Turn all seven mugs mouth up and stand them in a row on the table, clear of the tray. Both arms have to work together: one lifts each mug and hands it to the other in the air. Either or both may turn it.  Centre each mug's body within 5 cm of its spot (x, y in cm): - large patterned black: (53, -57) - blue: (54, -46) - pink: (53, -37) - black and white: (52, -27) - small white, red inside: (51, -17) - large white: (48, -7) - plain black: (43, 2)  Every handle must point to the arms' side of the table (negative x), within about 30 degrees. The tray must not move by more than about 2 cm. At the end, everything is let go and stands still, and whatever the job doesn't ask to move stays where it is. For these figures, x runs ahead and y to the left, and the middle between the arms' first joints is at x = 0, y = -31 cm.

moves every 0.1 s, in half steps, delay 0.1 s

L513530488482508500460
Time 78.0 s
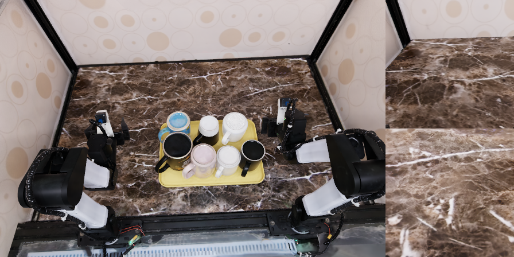C560 R582694380504550586600492500093 L424681370480519596598510518094

L527562476462514502460
L547556463453526505474
L561542451452534506494
L578524440450542507500
L586522434447546507500
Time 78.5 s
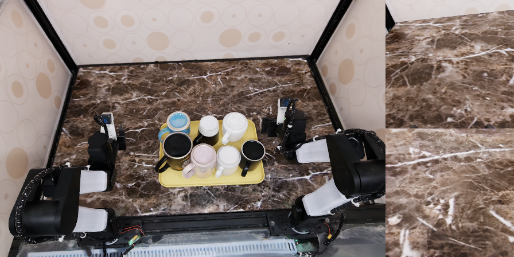C560 R582694380504550586600492500093 L430684365489535593599514506050

L592516425443550508500
L591510418440552508500
L591498407439554510500
L592488398436556509500
L589478395439556510500
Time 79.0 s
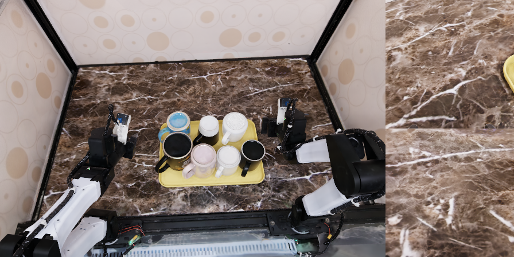C560 R582694380504550586600492500093 L447679354515557581595515472050

L586470393441556510500
L575472398449552509500
L566470406454546509500
L552478423461538508500
L543480437467532505500
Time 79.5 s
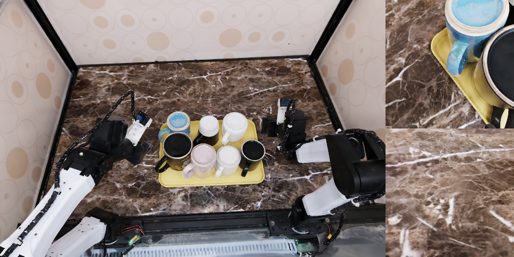C560 R582694380504550586600492500093 L464669340534576555580507440050

L528484453477524505500
L522484464484518503500
L514488477490512501500
L509490483493508501500
L505492490494506500500
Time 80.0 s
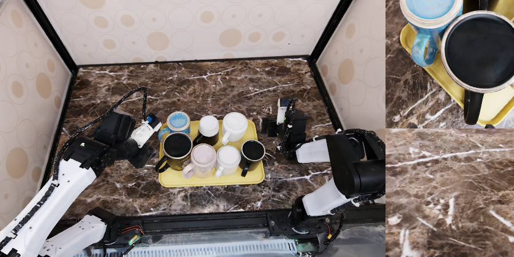C560 R582694380504550586600492500093 L469667334538583542572501431050

L505490493
L506488495
L504488496
L503490497
L503496497
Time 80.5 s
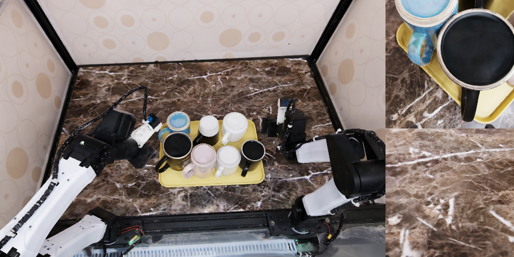C560 R582694380504550586600492500093 L469666334539583540571500430050

hold
hold
hold
hold
L503492492503500500500
L505486482504502499500
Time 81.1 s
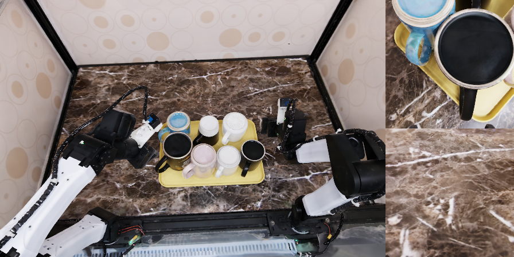C560 R582694380504550586600492500093 L469666333539583539570500429050

L518492481510506496500
L525498486516506494500
L526546496512502495500
L521594508
L515618516499494501500
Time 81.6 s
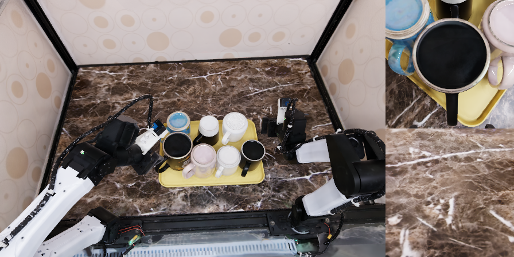C560 R582694380504550586600492500093 L474667329545580539564501424050

L514610522501494501500
L514586525504494499500
L510576520504494499500
L505552517504494499500
L501538513504494502500
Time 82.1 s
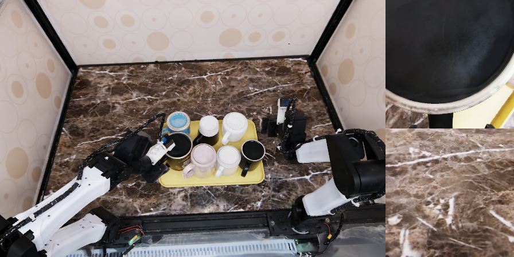C560 R582694380504550586600492500093 L476687329543584534564499423050

L500524508504494502500
L496518504504494502500
L493516501501494501500
L492518500501492501500
L492518500500494503500
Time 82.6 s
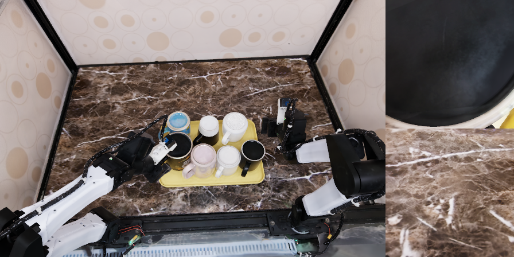C560 R582694380504550586600492500093 L478689330543583536564500423050

L490518498500494503500
L492512500
L496506501
hold
hold
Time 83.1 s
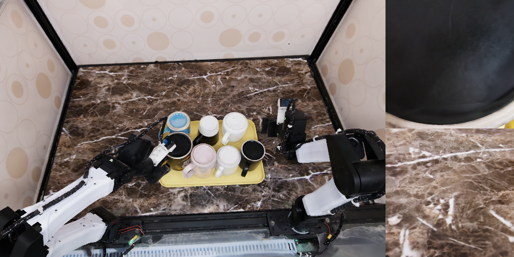C560 R582694380504550586600492500093 L476691330541583537566500425050

hold
hold
hold
R486504496494496511460 L499502499500500500460
R474508492489492524460 L499502499500500500460
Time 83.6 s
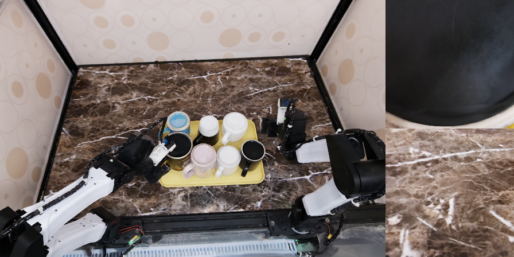C560 R582695380504550586600492500084 L476691330541583537566501425041

R456494494487488539471 L499500499500500500468
R445470501489484550491 L501500499500502500486
R436434515494482562495 L501500499500502500486
R428412522498482569500 L501500499500502500486
R425406519493480573500 L507466499502502496490
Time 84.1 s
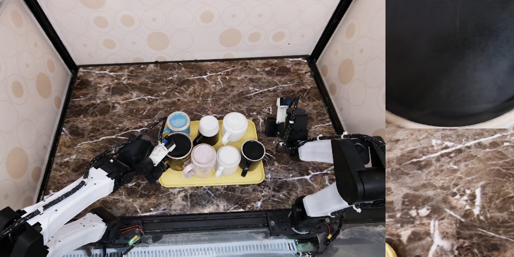C560 R575693379486556582599515506046 L476691330541583537567501426014

R422408512489478574500 L513434499503504492490
R423404510486476574500 L505388488498500486490
R423400507485476576500 L500348482495496477490
R423396505485474576500 L495306488502482458490
R425390503485474576500 L490280495507470439490
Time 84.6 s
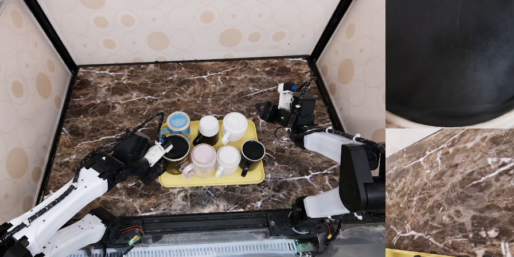C560 R563678383456548576582555513046 L473682325540586532568495426014

R428386503483472574500 L501290510505460428490
R430384504482472573500 L516306521503460422490
R433384504479470570500 L543328545499464415490
R435390502477468567500 L556334565498464408490
R436390504477468564500 L572338591499466404490
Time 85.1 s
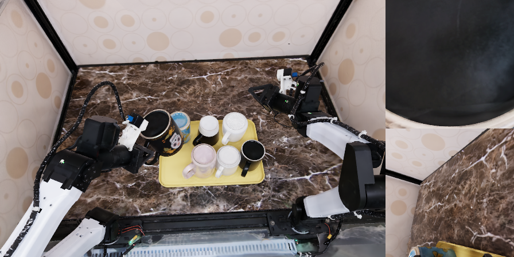C560 R552659385430531565550586513046 L471657327555572542581467451014

R438386502480466561500 L582330612507468400490
R442390501483468556500 L590326626514472399490
R442392498485468552500 L592322632518472398490
R446402497487470542500 L594332634518476398490
R455408498490472536500 L594344628515478397490
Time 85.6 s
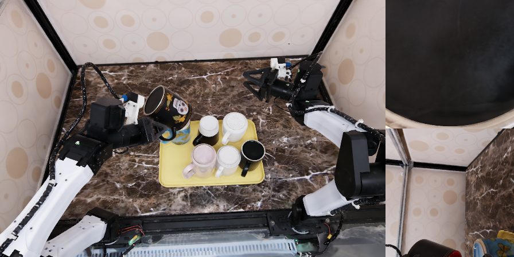C560 R544644387415512551516599504046 L482649345569553549566427486014

R463422498493476528500 L591368622511480401490
R469434498495478524500 L586382616508482407490
R475448499499484517500 L575390607513482416490
R479456498501486513500 L564392601517482423490
R483464496504490507500 L551388586523484433490
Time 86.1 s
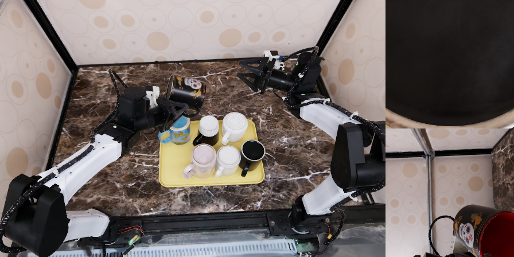C560 R539635388409502542500600496046 L497653365577535554532407516014

R487468498507492505500 L543384574527486440490
R490474498508494503500 L532376560535490452490
R492478500508494500500 L526368549542492460490
R492478500508494500500 L518358538546494467490
R492480500508496500500 L515352532550496471490
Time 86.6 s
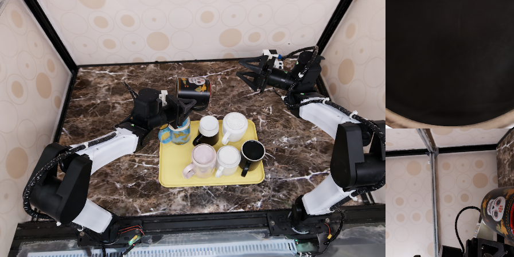C560 R538633388408500540498600496046 L503660373576530557514406531014

R492484500506496500500 L511352527552498474490
R493492498 L510354526551500476490
R497494500 L510358526551500479490
L510360523551500479490
L510366523549500480490
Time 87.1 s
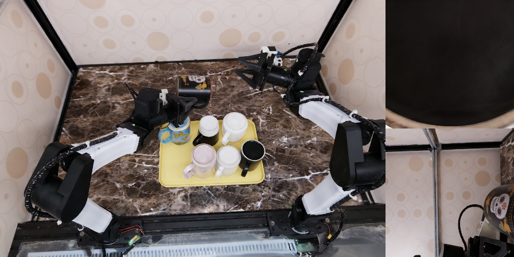C560 R537631388408499538498600498046 L504658374576527559510405530014

L506380519545500481490
L504404510538500485490
L501430504529500490490
L499450501522500491490
L497460500516500494490
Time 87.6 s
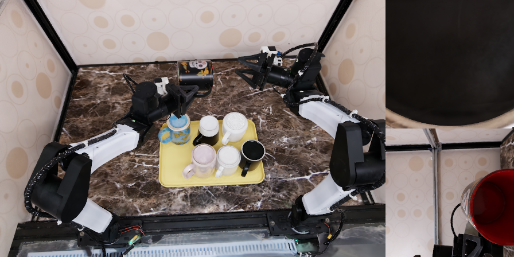C560 R537631388407499538498600498046 L505647377578514561505401516014

L499468499513500494490
L500476497510500496490
L500484497
L499494499
hold
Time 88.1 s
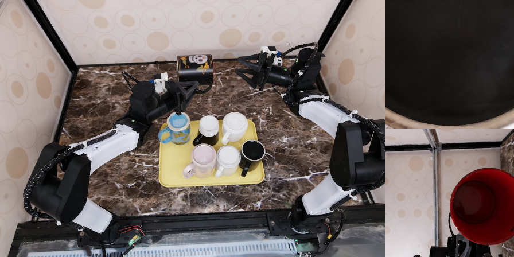C560 R537631388407499538498600498046 L505642377578507562502400509014

L499506499
L500508500
L500508500
L500508500
L500508500
L500508500
L500508500
L499508499
R491502511503504500500 L500508500
R481504520503508500500 L500508500
R449506527503508500500 L500508500
R423506532504506499500 L500508500
R412500534 L500506500
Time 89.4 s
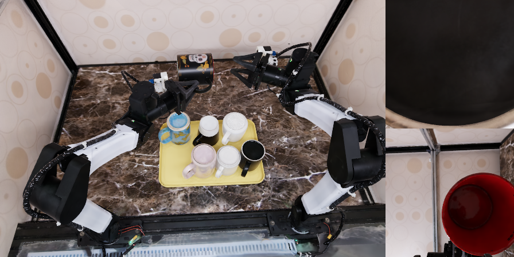C560 R532632390408499538498600498046 L505641377578506562501400508014

R415500537504504499500 L500506500
R433498533503504500500 L500506500
R446500530 L500504500
R463502522
R474502516499504499500
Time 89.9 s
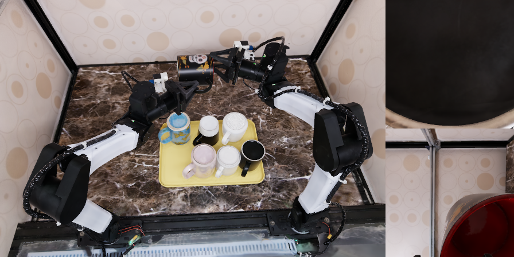C560 R515632395407498537498600501046 L505642377578507562502400509014

R487502509
R495502507
R500504503
R500504503
R500504503
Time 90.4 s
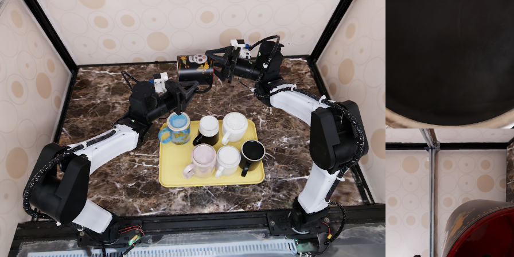C560 R513631397407498537499600501046 L505642377578507562502400509014

R500504503
hold
hold
R500502500500500500463
R499500499500500500463
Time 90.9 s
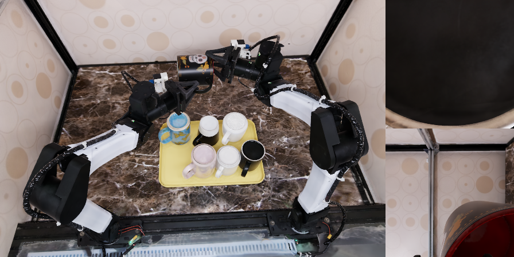C560 R513632397408499538499600501038 L505642377578507562502400509014

R499500499500500500480
R499504499
hold
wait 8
R503466494510500505490 L497542497484500506536
R505428490522500510490 L496588496467500511536
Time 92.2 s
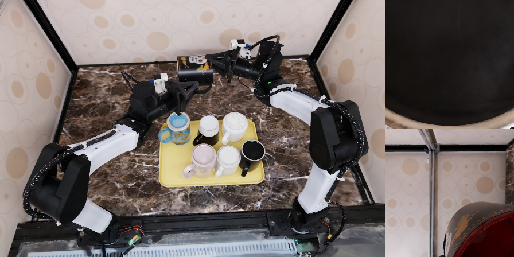C560 R513632397408499538499600501009 L505642377578508562502400509018

R505430488522498510492 L499588493467500511528
R505424485525496510492 L502602490461502514500
R518450500523496501492 L489608473458506516500
R535476515519498491492 L474614453458510519500
R563490534520502474492 L439622418462516529500
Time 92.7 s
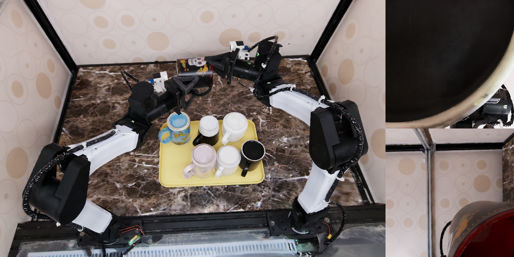C560 R512634396407502537501600498008 L505641376579505561502400506049

R593496556523508460492 L406620390468520539500
R609496561530512446492 L395610390483526553500
R605496548532508436492 L406620396490534566500
R590496532531502427492 L435644413489542577500
R584498521530498419492 L450664421486546586500
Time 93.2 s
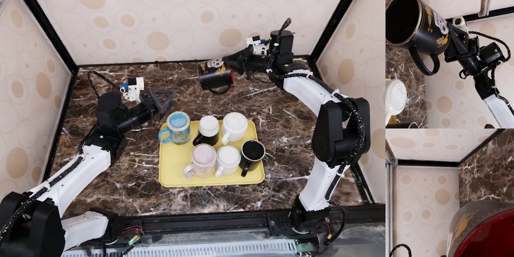C560 R529644407415529544532595499008 L487639362581511558523404487049

R584504518526494415492 L464652427489550586500
R591510520523494412492 L467628430494552583500
R595512525519496413492 L467620433496554582500
R596510526517496414493 L465626435492554583500
R589506524517496420493 L464630436487554584500
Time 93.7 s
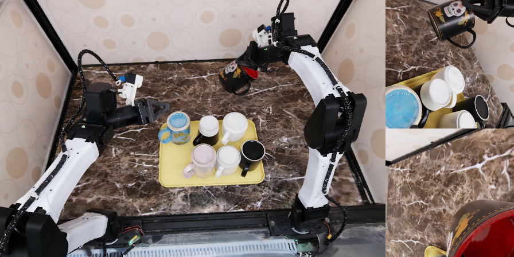C560 R543652412441567544577563507008 L479645359579536549559435453049

R584500524517496426492 L458628436486554586500
R575496524516496431493 L454620437486552586500
R569494526517498436493 L451614439483550583500
R554492530520498444493 L454606440479544575500
R542494529521498451493 L458600438475540568500
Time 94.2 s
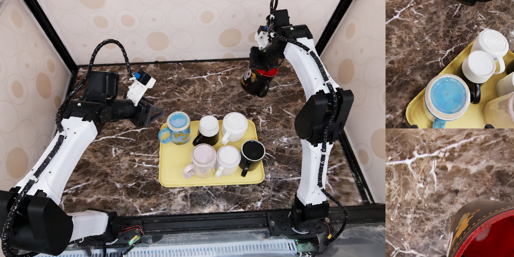C560 R557663416475587542597522511008 L474649361567560543563484424049

R530498530520498466493 L462594437469532558500
R523508528520500474493 L469588436465526551500
R517520525516502485493 L478584437461518538500
R513518523517502492493 L481580437456512529500
R510500526520504498493 L485578436451506520500
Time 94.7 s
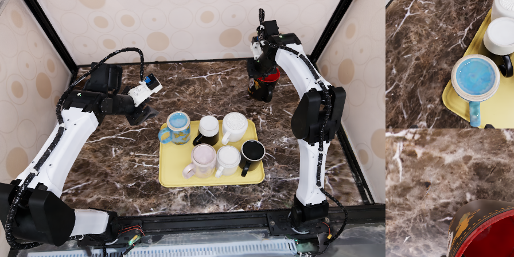C560 R560675415491592539599504515008 L470651363554571545551515415049

R507488532524504500493 L486578434448502514500
R507484529521504500493 L489580431444498510500
R507496520514504501493 L489580429443498508500
R508508509504504502493 L489580429443496508500
R507518502494504503493 L489582429443496508500
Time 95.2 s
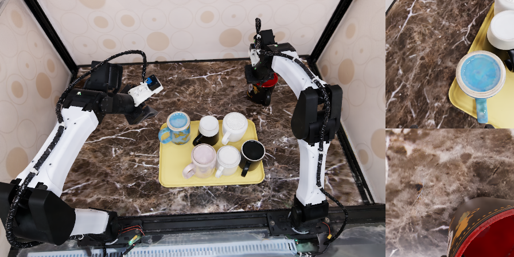C560 R560682417493591541599501516007 L470651364552572545548519414049

R507516499494504503493 L491576430444496507500
R507516499494504503493 L489562431452496506500
R507516499494504503493 L491546436457496506500
R507516499494504503493 L490536441464498505500
R507516499494504503493 L491530449470498506500
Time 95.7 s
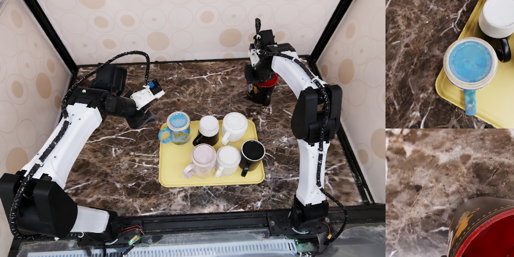C560 R560682417493591542599501516007 L470657361551578536548509413049

R507514499494504503493 L491524457476500503500
R506514497494504503493 L493518466481500503500
R502514496494502503493 L494514473486500502500
R503514494494502503493 L497510481490500501500
R503514494 L498506489493500501500
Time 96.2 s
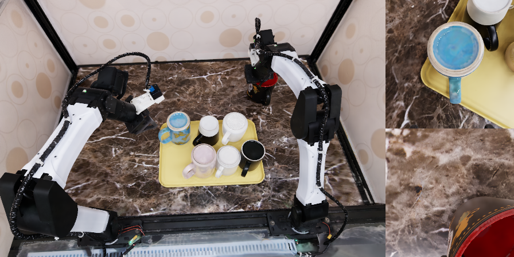C560 R560682417493591542599501516007 L469660356549582529549501413049

R503514494 L497504494
R502514493
R502514493
R503514494
R503514494
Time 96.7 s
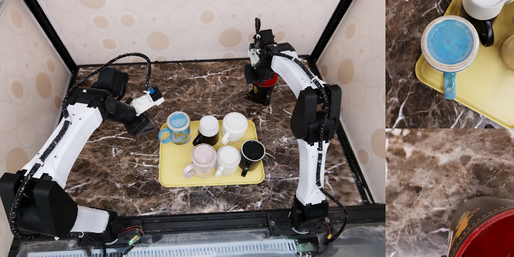C560 R560682417493591542599501516007 L469660355549583526549499413049

R502514493
R500514494
R500514494
R500512494
R502514493
R502514493
R502514493
R500512494
R502514493
R502514493
R502514493 L508506517509500498500
R502514493 L512512535516498497500
R502514493 L521552535513498496500
R502514493 L527590527507498499500
R502514493 L529612517500498500500
R502512493 L526610517500498500500
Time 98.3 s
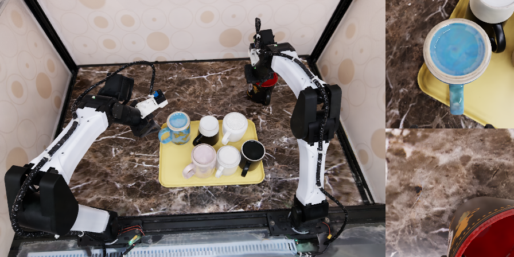C560 R560682417493591541599501516007 L472670358550582529549501413049

R502514493 L520588517503498500500
R502514493 L516572515504498502500
R500514494 L512550511504498502500
R502514493 L508536506503498503500
R502514493 L503522506
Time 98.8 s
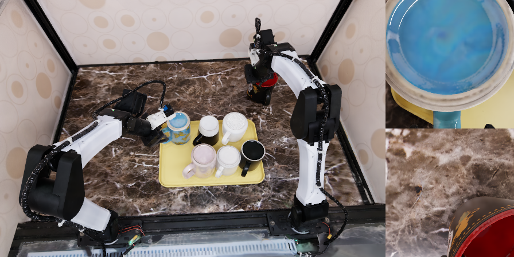C560 R560682417493591541599501516007 L475687358550583526548499412050

R500514494 L500514503
R502514493 L497510500
R502512493 L497510497
R502514493 L497510494
R502514493 L497512494
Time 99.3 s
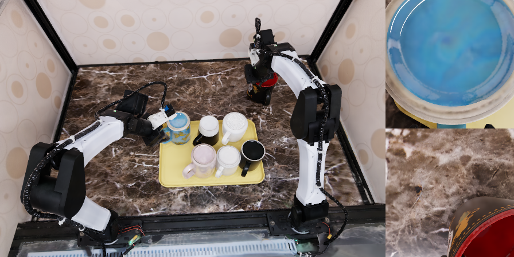C560 R560682417493591541599501516007 L476687359550582528548500412050

R502514493 L497510494
R502514493 L497506497
R502514493
R502514493
R502512493
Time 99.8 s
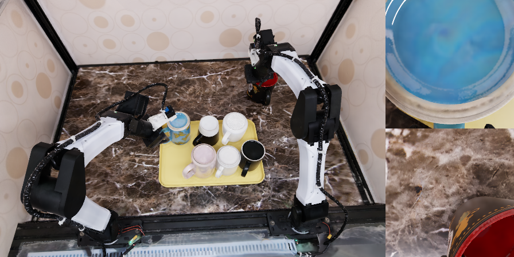C560 R560682417493591541599501516007 L476689359549583527549500413050

R494490497500498503539 L500500500499500499460
R489466502507496505539 L500500500499500499460
R489466497504498502528 L501500499499500499468
R493456495506498500500 L500500500500500500483
R500440482501498499500 L499500499500500500484
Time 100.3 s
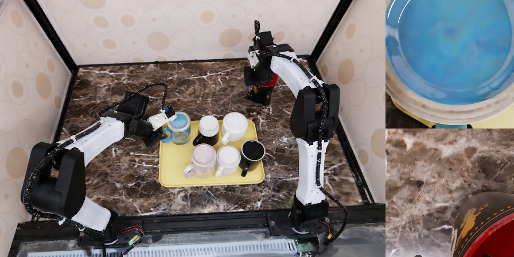C560 R560685416491592538599503516045 L476689359549583527549500413017

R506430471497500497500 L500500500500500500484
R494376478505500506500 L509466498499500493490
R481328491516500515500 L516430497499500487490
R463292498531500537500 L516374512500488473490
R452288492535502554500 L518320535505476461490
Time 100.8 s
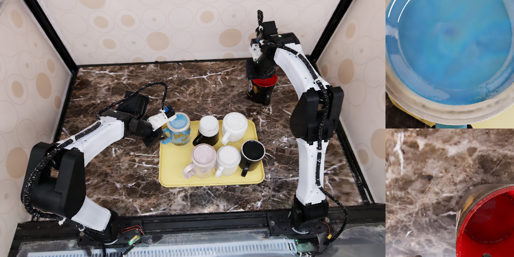C560 R558671415487592538598507516045 L475688357548584525551496414017

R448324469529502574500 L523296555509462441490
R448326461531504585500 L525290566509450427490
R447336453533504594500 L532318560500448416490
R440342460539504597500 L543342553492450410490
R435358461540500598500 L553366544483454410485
